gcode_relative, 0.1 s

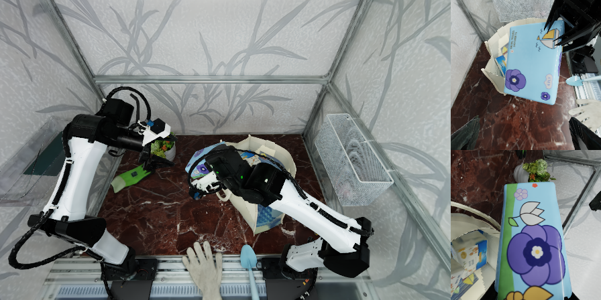R 245 -27 381, 74 39 -54, 33 50 80, 44. L 276 113 406, 11 -84 -53, -99 -7 -10, 95. Camera -124 -60 881, 65 -1 -76, -1 -100 0

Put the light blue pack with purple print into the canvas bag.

T1 G91 G1 X1.7 Y-3.2 Z1.5 A3.7 B2.5 C-3.7 S36.7
T2 G91 G1 X-0.4 Y-0.2 Z3.1 A0.6 B-0.5 C5.4 S94.6
